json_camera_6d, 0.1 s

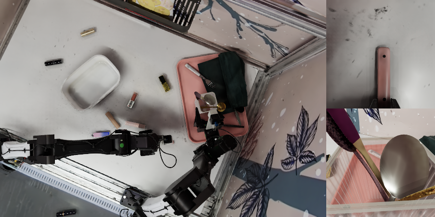R 180 2 1061, -18 -93 32, 98 -16 9, 67. L -23 151 1089, 54 14 83, 9 97 -22, 13. Camera 1115, 0 -9 -100
{"right": {"position": [0.180, 0.002, 1.061], "rotation": [0.033, -0.327, -0.944, 0.982, -0.163, 0.091], "gripper": 0.067}, "left": {"position": [-0.023, 0.151, 1.089], "rotation": [0.839, -0.194, -0.508, 0.092, 0.972, -0.218], "gripper": 0.013}}

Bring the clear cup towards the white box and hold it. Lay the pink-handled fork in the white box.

{"right": {"position": [0.165, -0.009, 1.005], "rotation": [-0.124, -0.240, -0.963, 0.968, -0.244, -0.063], "gripper": 0.027}, "left": {"position": [-0.039, 0.133, 1.062], "rotation": [0.843, -0.214, -0.494, 0.124, 0.970, -0.208], "gripper": 0.000}}
